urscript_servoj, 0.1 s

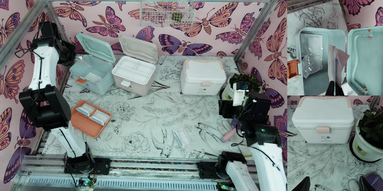R joints -6 34 38 -38 -5 -3, 242 -312 211, 82 0 -57, 1 -100 0, 70. L joints 16 102 103 -54 10 -55, 454 407 259, 63 0 -78, 73 -36 58, 1. Camera -161 37 842, 56 3 -83, 4 -100 -1
servoj([-0.1029, 0.5975, 0.6601, -0.6651, -0.0837, -0.0520]) # right
rq_move(72) # right
servoj([0.2804, 1.7751, 1.7952, -0.9371, 0.1779, -0.9682]) # left
rq_move(252) # left

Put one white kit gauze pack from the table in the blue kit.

rq_move(71) # right
servoj([0.2765, 1.7854, 1.7935, -0.9231, 0.1726, -0.9750]) # left
rq_move(255) # left
